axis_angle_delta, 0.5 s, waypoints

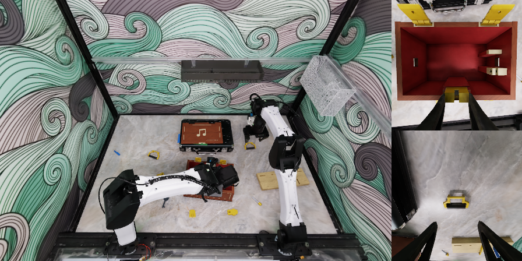R 480 -263 72, -1 0 -100, 11 -99 0, 73. L 195 -10 116, 40 -5 -92, -11 -99 1, 40. Camera -139 40 871, 65 1 -76, 0 -100 0

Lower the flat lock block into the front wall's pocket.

right position: -0.1 0.0 -0.1; rotation: -0.71 0.41 0.57 0.3; gripper: 7.4
left position: 0.2 0.1 -0.8; rotation: 0.30 -0.94 -0.14 1.0; gripper: 0.0
